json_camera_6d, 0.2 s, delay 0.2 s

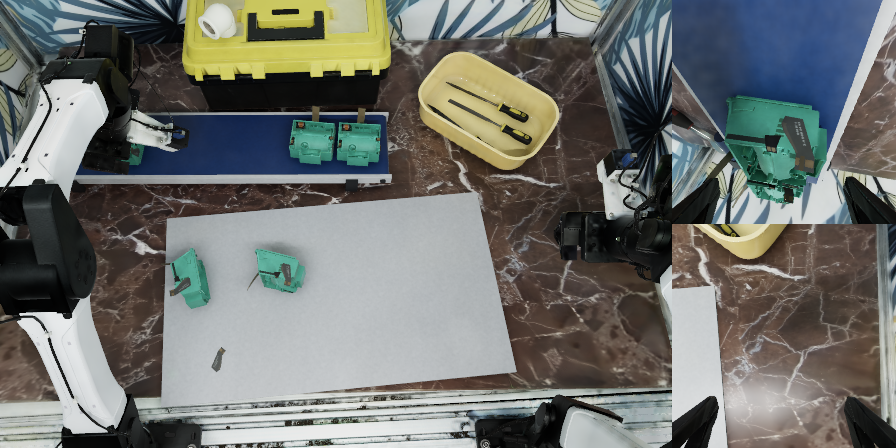R 376 14 780, 0 -5 100, 100 -1 0, 92. L -374 -140 891, -36 15 92, -6 98 -18, 92. Camera 871, 0 -39 -92
{"right": {"position": [0.376, 0.014, 0.780], "rotation": [-0.006, -0.999, -0.049, 1.000, -0.006, -0.002], "gripper": 0.092}, "left": {"position": [-0.374, -0.140, 0.891], "rotation": [0.930, 0.125, 0.345, -0.065, 0.981, -0.183], "gripper": 0.092}}

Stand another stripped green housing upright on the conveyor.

{"right": {"position": [0.376, 0.014, 0.780], "rotation": [-0.006, -0.999, -0.050, 1.000, -0.006, -0.002], "gripper": 0.093}, "left": {"position": [-0.343, -0.096, 0.855], "rotation": [0.995, -0.062, 0.082, 0.074, 0.986, -0.152], "gripper": 0.093}}
